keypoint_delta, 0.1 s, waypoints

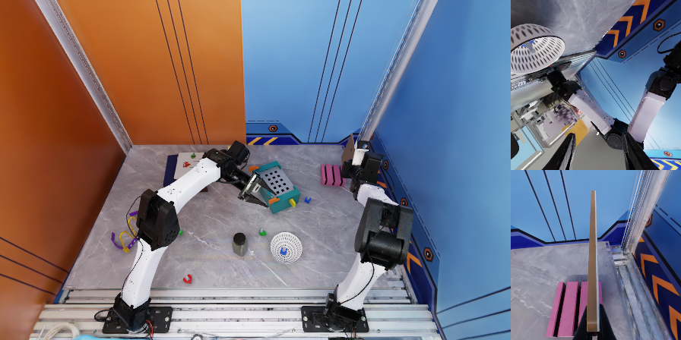R 388 716 656, 11 42 90, 99 -1 -11, 5. L 44 670 450, 83 35 -43, 55 -56 61, 44. Camera 879, 0 76 65, 100 0 0

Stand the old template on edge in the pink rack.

R498514498503510495494510496 L501500499502498504497503498
